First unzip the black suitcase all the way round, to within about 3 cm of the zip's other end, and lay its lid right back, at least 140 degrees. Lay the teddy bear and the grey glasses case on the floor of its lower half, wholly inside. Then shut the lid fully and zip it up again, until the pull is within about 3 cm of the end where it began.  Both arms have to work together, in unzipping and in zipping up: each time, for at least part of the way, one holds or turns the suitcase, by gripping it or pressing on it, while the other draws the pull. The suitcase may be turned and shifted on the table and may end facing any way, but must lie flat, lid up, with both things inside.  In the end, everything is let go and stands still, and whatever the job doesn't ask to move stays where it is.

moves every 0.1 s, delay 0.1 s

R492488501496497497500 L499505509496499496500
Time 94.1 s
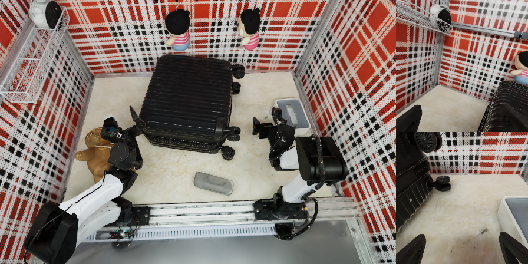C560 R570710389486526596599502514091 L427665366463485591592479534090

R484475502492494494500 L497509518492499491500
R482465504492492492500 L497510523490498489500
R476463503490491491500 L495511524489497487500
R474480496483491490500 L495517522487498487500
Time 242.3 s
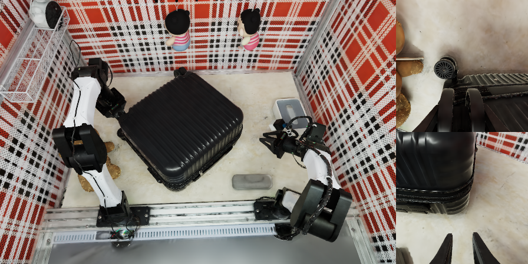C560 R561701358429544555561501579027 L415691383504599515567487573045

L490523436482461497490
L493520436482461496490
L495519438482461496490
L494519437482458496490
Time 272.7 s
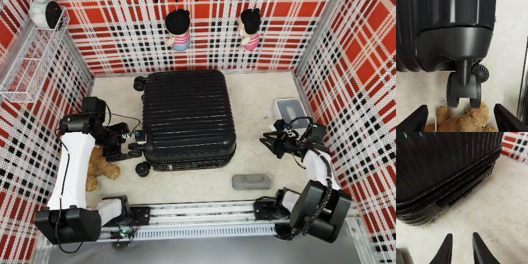C560 R561700358429543555562501579027 L436684338530593520510518402076

L500519497492499503500
L501519496492498504500
L501519496492498504500
L500517496492498503500
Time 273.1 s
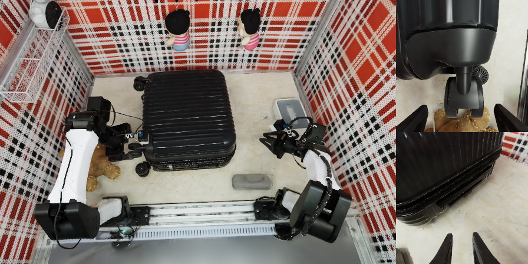C560 R561700358429543555562501579027 L437687339529594517508515401076

L498514496493497503500
L497511496494497503500
L497510495495498502500
L498510494495498502500
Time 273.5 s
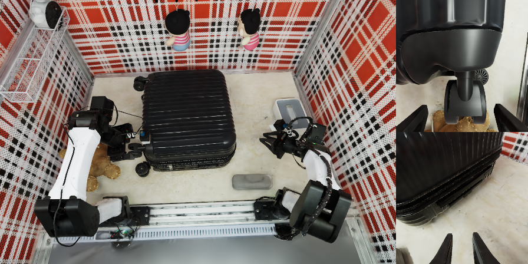C560 R561700358429543555562501579027 L438688340528595515508513401076

L498510494495498502500
L498508495496498502500
L498505497497499502500
L499502498
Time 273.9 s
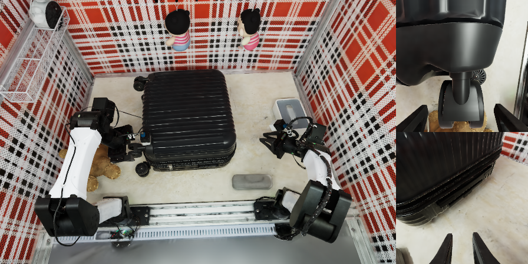C560 R561700358429543555562501579027 L437690339527595513510510401076

L500501498
hold
hold
hold
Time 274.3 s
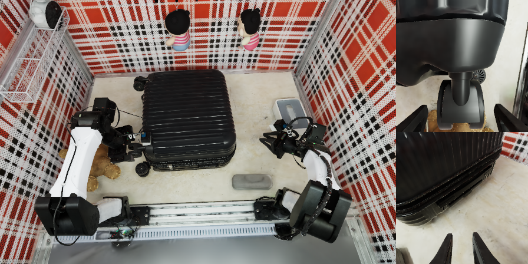C560 R561700358429543555562501579027 L437690338526596512510509401076

hold
hold
hold
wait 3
L500500500500500499460
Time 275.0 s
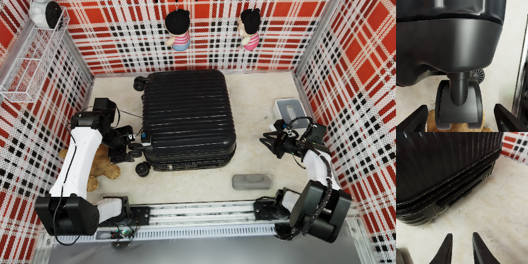C560 R561700358429543555562501579027 L437691338526596511510509401076

L500500500500500499460
L500500500500500499460
L500500498500500499460
L500500498500500499460
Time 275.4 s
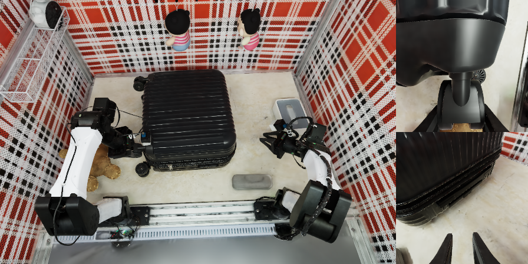C560 R561700358429543555562501579027 L437691338526596512510509401043

L501500498499501499460
L501500498
hold
hold
L501500498
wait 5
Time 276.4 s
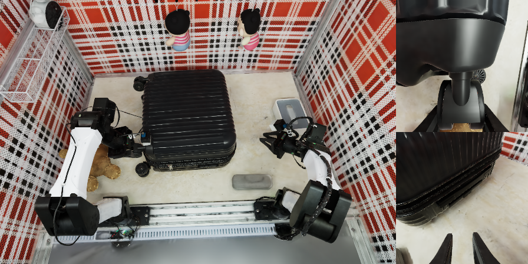C560 R561700358429543555562501579027 L437691338526596512510509401043

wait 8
L500499501499494499490
L499499502498487498490
L499498504497481497490
L499497505496476496490
L504496502496471495490
L510496499497467494490
L516497498498463494490
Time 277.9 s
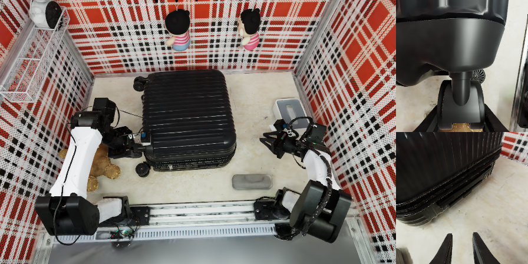C560 R561700358429543555562501579027 L438690338527596511511508401043

L517495499500460494490
L517493503501458493490
L516492507501457493490
L518493512503456493490
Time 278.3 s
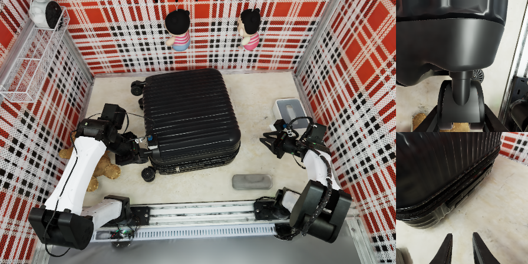C560 R561700358429543555562501579027 L444690332527596512522506403043

L519494517504454492490
L519495521505452492490
L520493524506450491490
L521493526506449490490
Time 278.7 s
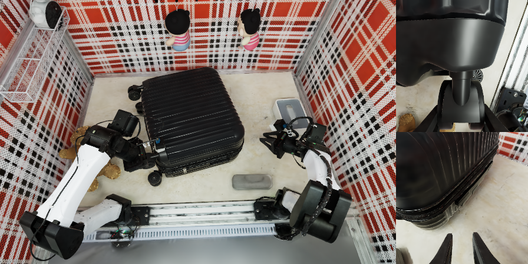C560 R561700358429543555562501579027 L451690328526596514532505405043

L524492527506447490490
L526493529506445489490
L529493530507443488490
L531491530507441488490
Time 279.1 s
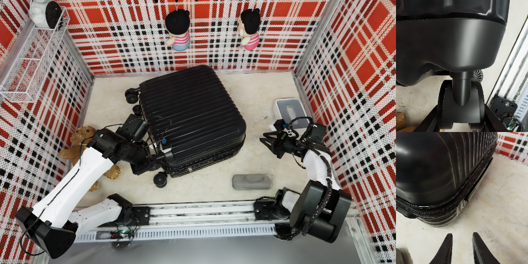C560 R561700358429543555562501579027 L456690326524596516542505409044

L534489529507440487490
L536492528506438488490
L537490524505437489490
L537490521504436490490
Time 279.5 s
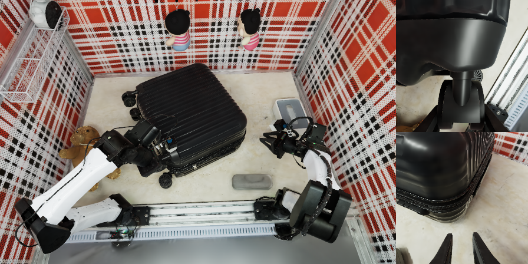C560 R561700358429543555562501579027 L462690325523596518551504414044

L538488517503435491490
L540488518503433490490
L542488520504432490490
L545490523505431490490
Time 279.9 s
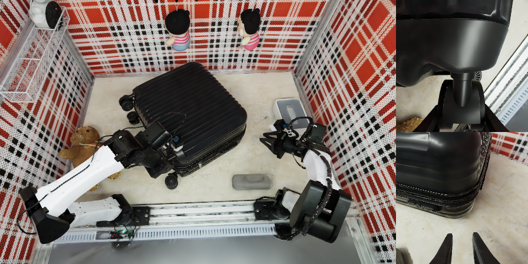C560 R561700358429543555562501579027 L468690324520596517560502420044

L547490526506430490490
L549489529507429490490
L552489531508427490490
L555490536509426490490
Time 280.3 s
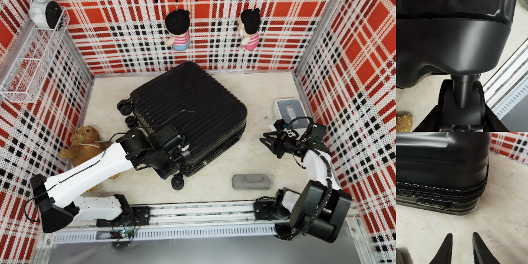C560 R561700358429543555562501579027 L473691323517597516568501426044

L559491539510424489490
L562490542511423489490
L557489542512425488490
L561488545513424488490
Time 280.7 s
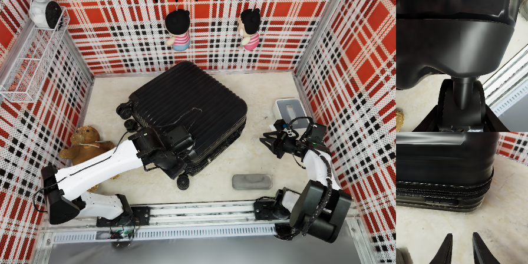C560 R561700358429543555562501579027 L479691322514598515573501432044

L556485547514422488490
L552484547515423485490
L551484554518421480490
L548486553518422479490
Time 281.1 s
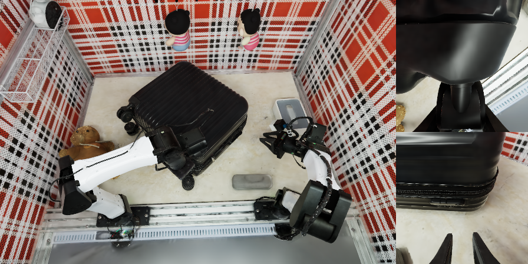C560 R561700358429543555562501579027 L484691322504599515576507435043

L547488557518423477490
L548487559519423477490
L544486557519427478490
L545487559519426479490
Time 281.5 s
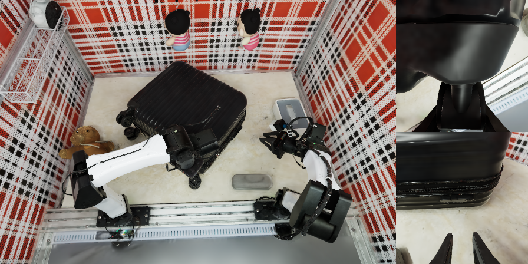C560 R561700358429543555562501579027 L490691323502599515582507444044

L541485557519429479490
L541484557519430480490
L537485556519432481490
L537487557518433481490
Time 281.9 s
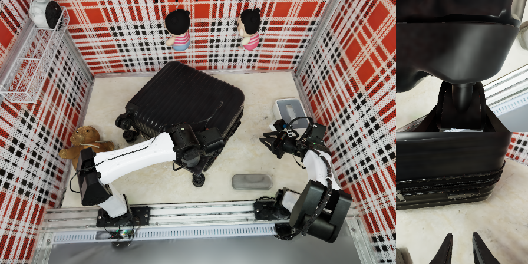C560 R561700358429543555562501579027 L494691325502599516587506452044

L535488557518434481490
L534490557518436482490
L533491558518437482490
L532491557518438482490
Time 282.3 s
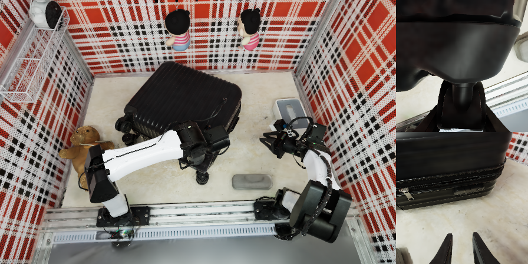C560 R561700358429543555562501579027 L497691327501599517591506460044

L530492557518440483490
L525492553518444483490
L519491549518448484490
L513493545517452484490
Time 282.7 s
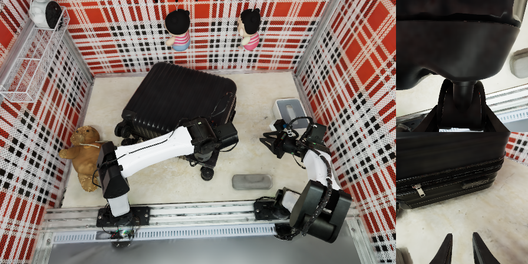C560 R561700358429543555562501579027 L503691331499598519596506473044

L509493541517456484490
L506495538516460486490
L505496537515461487490
L504496536515462487490
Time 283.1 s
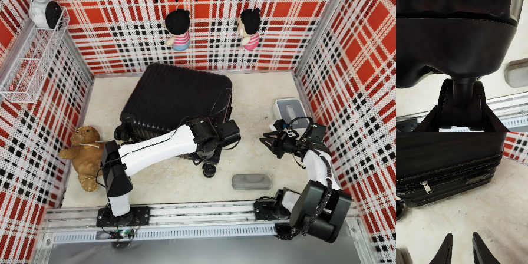C560 R561700358429543555562501579027 L504691333500598521598504480045

L500500500500500500490
hold
hold
L499500503
L500500503
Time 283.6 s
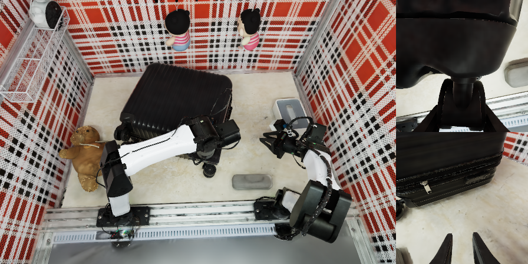C560 R561700358429543555562501579027 L504691333500598521598504479044

L499500503
L499500503
L499500503
L500500502
L500500502
L500500502
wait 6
L500500501501498500528
L500500501501498500528
L500500501501499500526
L505499504502501498500
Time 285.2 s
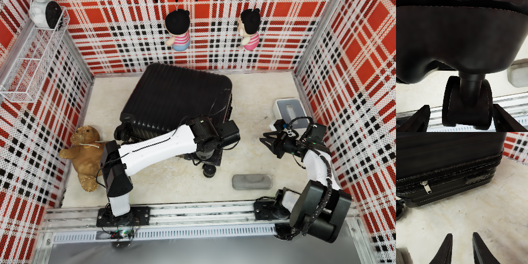C560 R561700358429543555562501579027 L503691333497598520598506482071

L507499505502503497500
L508499504502503497500
L507499504502502497500
L505484502502502497500
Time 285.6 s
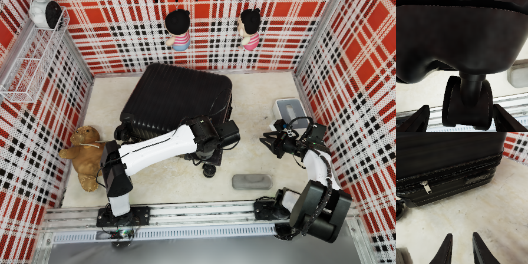C560 R561700358429543555562501579027 L503691333498598520598505483072

L504469499503502496500
L502469498503502496500
R490507509502497502500 L499466498503501495500
R481513519504494504500 L495467497504501495500
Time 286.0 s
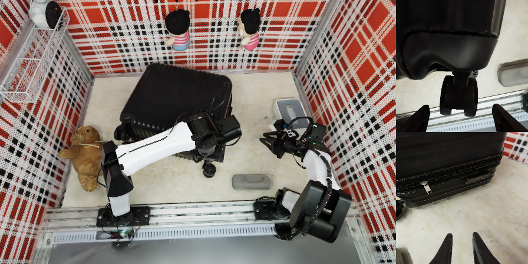C560 R561700359428543555561500579027 L506685334503597522598501482072

R477518523504493505500 L495463497505501494500
R474518520504494507500 L487464509505502493486
R472511518507495508500 L477468519504503494486
R468508516509494508500 L470471528504505495492
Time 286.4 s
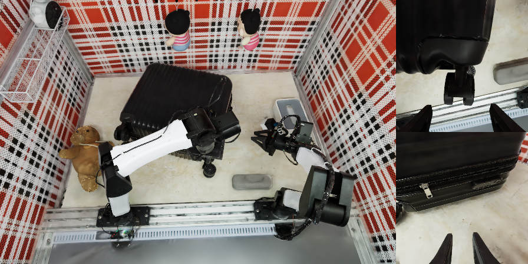C560 R552706363422539549553501585027 L505679335507597525598498481062

R478503512507496507500 L475478522503504496500
R478499507507496507500 L478482520501507498484
R474496502507495508500 L479484520500509498484
R465500495506492510500 L475483525500510498492
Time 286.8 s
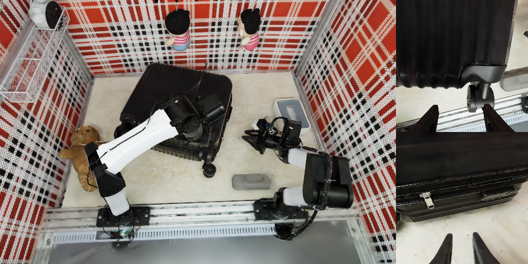C560 R544708366416531545547500588027 L496674344508596527598497480047

R475501496504495508500 L481483520501508497500
R478495493505495508500 L483480518501510497484
R477490489506494509500 L483479520501511497484
R471493482504492510500 L478477526501512497492
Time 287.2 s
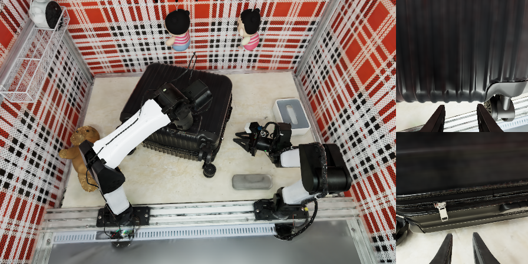C560 R534709363411523538540500592027 L489672352509596526597498475032

R480496486502494508500 L482484521501509498500
R491494494503498505500 L484489519501510499485
R499492500503501503500 L485492521501511499485
R501496499 L481488528502511498492
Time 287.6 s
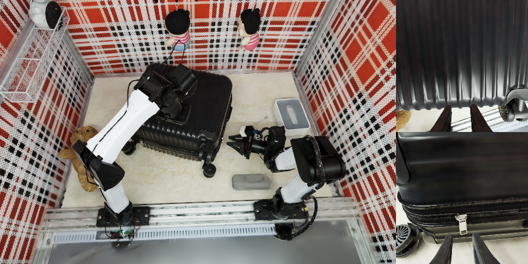C560 R528708360407517532533501594027 L481668360510596526595498470017

R501500498 L485488523502508498500
R501501498 L485487521504509498486
R501502498 L484487521505510498486
R501502499 L479485526507509497500
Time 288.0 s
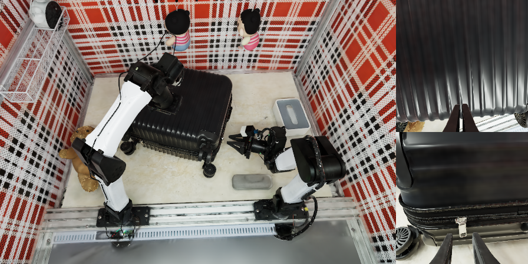C560 R528707359407515533533500594027 L474667369511595528594500465001

R501502500 L484487523507506497500
R500502500 L496500513501506499500
R500502501 L506512505495506501500
R500502501 L508519502495505500500
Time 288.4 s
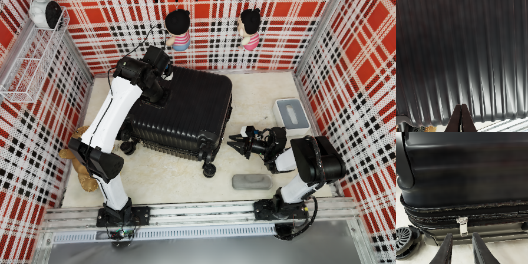C560 R528707359407515533533501594027 L466666374510595529593502462000

R500502501 L507520500497504499500
L506515498499503498500
L507506500503502496500
L507497501506502494500
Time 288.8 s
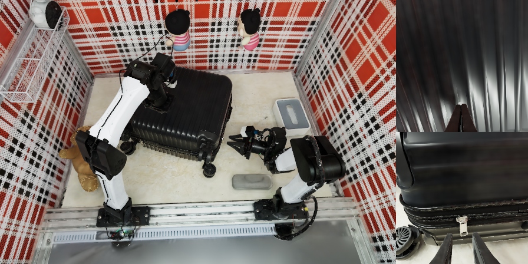C560 R528708359407515533534501594027 L467677374506598520592502460000

L507495500506502494500
L505496498504502495500
L504500495501502497500
L501510489495502500500
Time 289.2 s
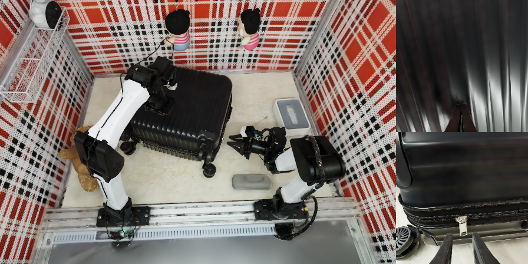C560 R528708359407515534534501594027 L467679374507597522592502460000

L499517484490502502500
L498519484489501503500
L497524481486501504500
L496528478484501506500
L494532476482501506500
L493534474481501507500
L492537473479501508500
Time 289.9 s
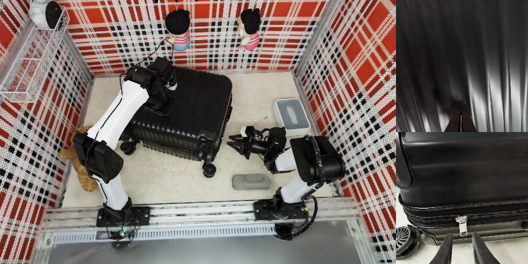C560 R528708359407515533534501594027 L467679374508597523592502460000

L492539471478501509500
L491541469476501509500
L490543468475501510500
L489544468475501510500
L490543468475501510500
L490542468475501510500
L490543468475501510500
L490542468475501510500
L490542468475501510500
L490542468475501510500
L490542468475501510500
L490542468475501510500
R496501502 L490542468475501510500
R493502503 L490542468475501510500
R491502505 L490542468475501510500
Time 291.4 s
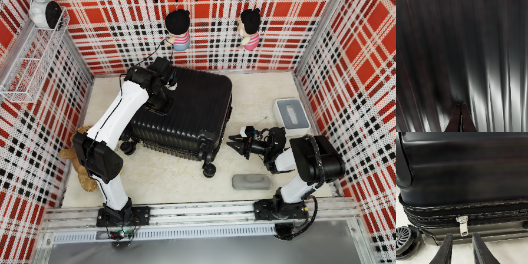C560 R527709359407516533533502594027 L467679374508597523592502460000

R492499508 L490542468475501510500
R493496510503502501500 L490542468475501510500
R493494511503502501500 L491542468475501510500
R493494510503502501500 L490542468475501510500
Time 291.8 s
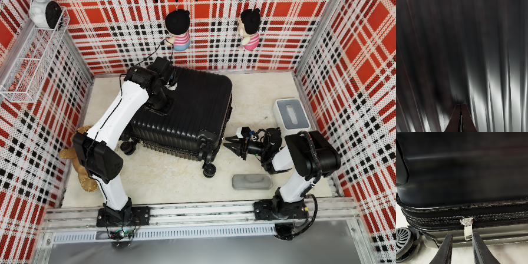C560 R524711359407517532532503595027 L467679374508597523592502460000

R495493509502502501500 L490542468475501510500
R498494508 L490542468475501510500
R500495507 L490542468475501510500
R500495506 L490542468475501510500
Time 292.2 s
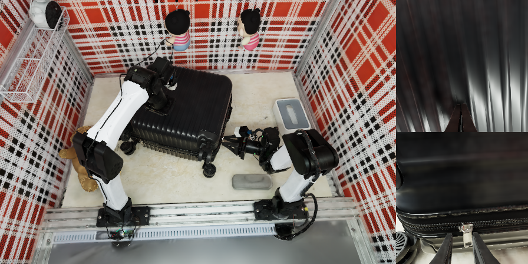C560 R523710360407516532533502594027 L467679374508597523592502460000

R500495506 L490542468475501510500
R500495505 L490542468475501510500
R500496504 L490542468475501510500
R500497502 L490542468475501510500
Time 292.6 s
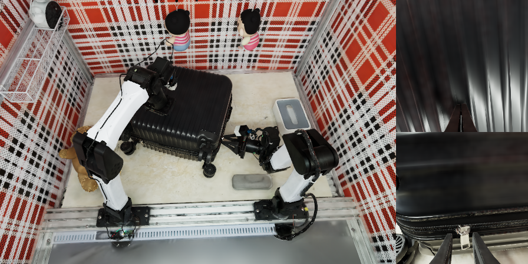C560 R523710361407516533534502594027 L467679374508597523592502460000

R500498501 L490542468475501510500
L490542468475501510500
L490542468475501510500
L490542468475501510500
L490542468475501510500
R500499500501500500473 L490542468475501510500
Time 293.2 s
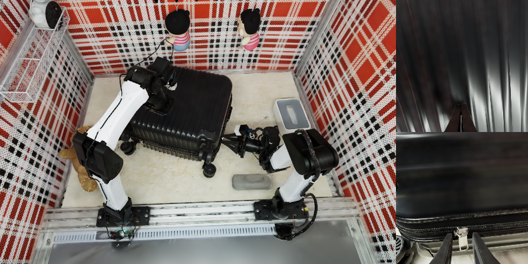C560 R523709361407515534534502594027 L467679374508597523592502460000

R500500500501500500473 L491542468475501510500
R500499500501500500490 L490542468475501510500
R500499500500500500493 L490542468475501510500
R500499500500500500493 L490542468475501510500
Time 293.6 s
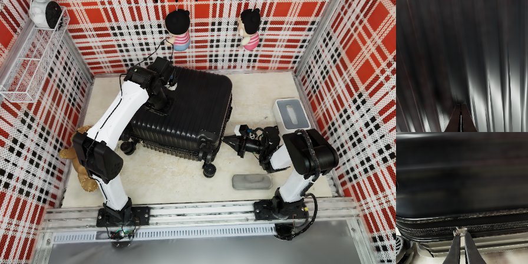C560 R523709361407516534534501594008 L467679374508597523592502460000

R500499500500500500493 L490542468475501510500
L490542468475501510500
L490542468475501510500
L490542468475501510500
L490542468475501510500
R497502492498497500493 L490542468475501510500
R495504484496494500493 L490542468475501510500
R493505480494494497493 L490542468475501510500
R491507477491495495493 L490542468475501510500
R491508475490499492493 L490542468475501510500
R491509476490504492493 L490542468475501510500
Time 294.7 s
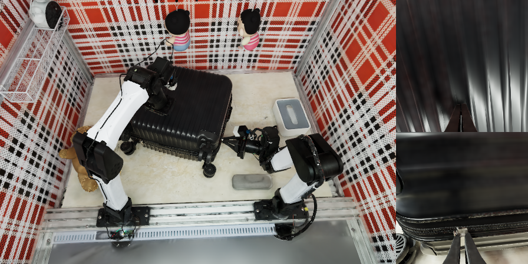C560 R522709359408520534535501594008 L467679374508597523592502460000

R492510478491507493493 L490542468475501510500
R494509482493509495493 L490542468475501510500
R496509487493510497493 L491542468475501510500
R498509490493512498493 L491542468475501510500
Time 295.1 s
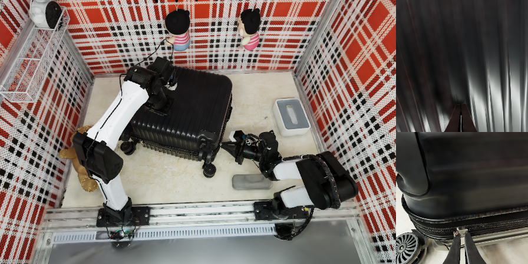C560 R521709354413527540542499591008 L467679374508597523592502460000

R500508492493513498493 L490542468475501510500
R503508493493515497493 L490542468475501510500
R504508494493516496493 L490542468475501510500
R505508496494516497493 L490542468475501510500
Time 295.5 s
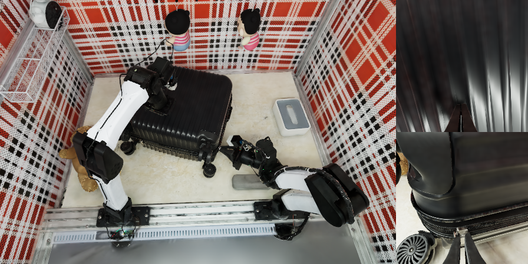C560 R519709349417530547549499587008 L467679374508597523592502460000

R505509500495517497493 L490542468475501510500
R505509504496517498493 L490542468475501510500
R504507506497518499493 L490542468475501510500
R506504508497520500493 L490542468475501510500
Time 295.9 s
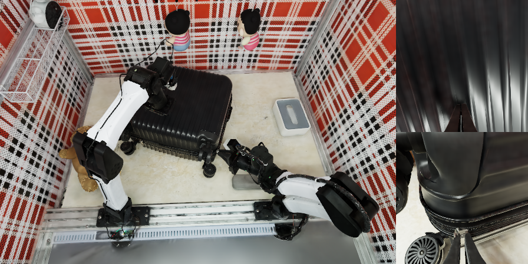C560 R517709346421532553555499583008 L467679374508597523592502460000

R509502507498521501493 L490542468475501510500
R512499507499522501493 L490542468475501510500
R513499509500523503493 L490542468475501510500
R512499511501523504493 L490542468475501510500
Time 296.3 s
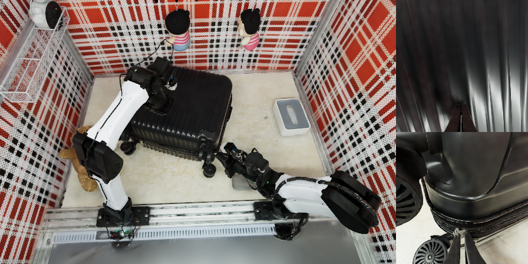C560 R515709344427532560563499578008 L467679374508597523592502460000

R509499511503522505493 L490542468475501510500
R508499512503522506493 L490542468475501510500
R510498511503523506493 L490542468475501510500
R512497508503523505493 L490542468475501510500
